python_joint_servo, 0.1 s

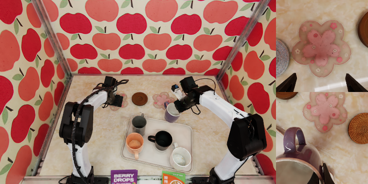R joints 18 99 78 -49 -4 -9, 372 -169 120, 30 16 -94, 47 -88 0, 8. L joints -11 111 78 -32 0 0, 449 212 64, 42 -9 -90, -19 -98 0, 84. Camera -129 82 879, 63 -2 -78, -1 -100 2
right.servo_j([0.316, 1.732, 1.367, -0.860, -0.064, -0.154])
right.gripper.move(0.008)
left.servo_j([-0.198, 1.929, 1.363, -0.550, -0.001, -0.005])
left.gripper.move(0.084)

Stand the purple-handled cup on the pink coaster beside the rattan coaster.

right.servo_j([0.285, 2.013, 1.719, -0.930, -0.053, -0.124])
right.gripper.move(0.000)
left.gripper.move(0.085)
